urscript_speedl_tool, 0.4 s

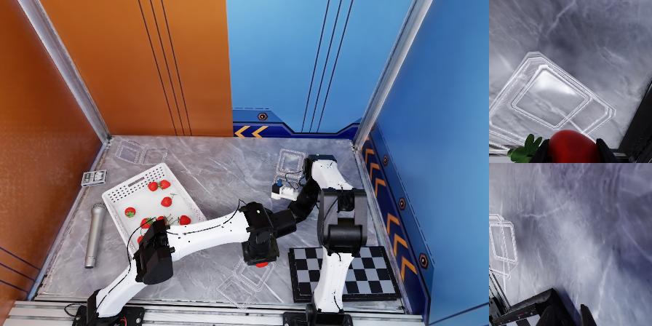R 150 841 435, -39 87 -30, 50 47 73, 22. L 44 844 304, 8 99 -7, 99 -7 14, 37. Camera 920, -1 77 64, 100 1 0

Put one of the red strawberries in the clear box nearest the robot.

speedl(in_tool([0.000, 0.000, 0.000, 0.00, 0.00, 0.00]), a=5) # right
rq_move(194) # right
speedl(in_tool([-0.001, 0.002, 0.005, 0.00, 0.00, 0.00]), a=5) # left
rq_move(184) # left
